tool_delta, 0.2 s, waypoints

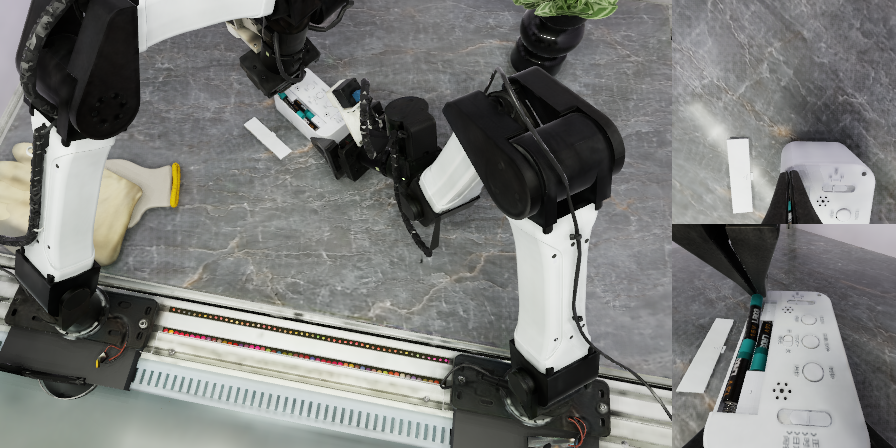R -8 691 471, -67 37 65, 70 0 72, 75. L -98 648 524, -19 96 21, 74 0 68, 0. Camera 710, 0 92 40, 100 1 0

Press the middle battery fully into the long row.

R494499500499497501459 L490500501501500501500
